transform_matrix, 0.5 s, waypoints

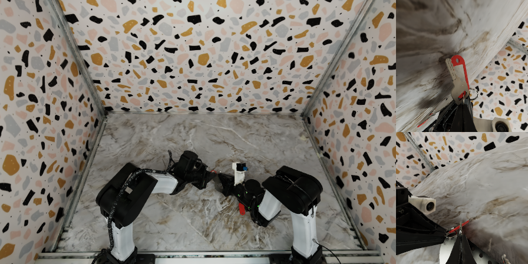R 332 -51 41, 76 61 -23, 46 -75 -47, 2. L 331 -15 53, 34 -77 -54, 67 -21 71, 2. Camera -115 75 875, 64 -2 -77, -1 -100 2
right matrix: 0.456 0.463 0.760 0.332 -0.252 -0.752 0.609 -0.051 0.854 -0.469 -0.226 0.041; gripper: 0.002
left matrix: 0.661 0.670 0.337 0.331 0.602 -0.205 -0.772 -0.015 -0.448 0.713 -0.539 0.053; gripper: 0.002

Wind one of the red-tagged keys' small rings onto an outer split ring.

right gripper: 0.000
left matrix: 0.664 0.665 0.343 0.336 0.603 -0.205 -0.771 -0.017 -0.442 0.718 -0.537 0.053; gripper: 0.000
